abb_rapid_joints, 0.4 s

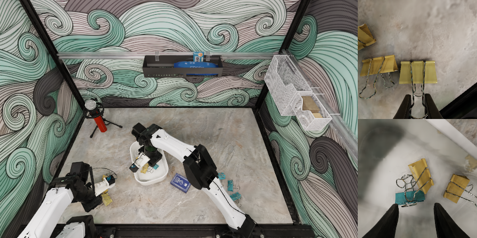R joints 49 140 127 -70 -7 -89, 313 90 60, -1 17 -99, 66 74 12, 45. L joints 6 52 28 -61 7 54, 130 296 51, 11 -11 -99, -75 -66 -1, 20. Camera -134 -60 893, 66 0 -75, 0 -100 0
T_ROB_R: MoveAbsJ [48.8,140.3,127.1,-69.8,-7.3,-88.7], vmax, fine, tool0;
T_ROB_R: g_MoveTo 44.7;
T_ROB_L: MoveAbsJ [5.9,51.6,28.4,-61.1,6.7,53.5], vmax, fine, tool0;
T_ROB_L: g_MoveTo 19.7;

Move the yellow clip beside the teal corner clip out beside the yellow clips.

T_ROB_R: MoveAbsJ [49.1,143.0,128.5,-70.0,-6.8,-89.0], vmax, fine, tool0;
T_ROB_R: g_MoveTo 44.2;
T_ROB_L: MoveAbsJ [5.2,52.1,28.4,-61.3,7.7,53.0], vmax, fine, tool0;
T_ROB_L: g_MoveTo 0.0;
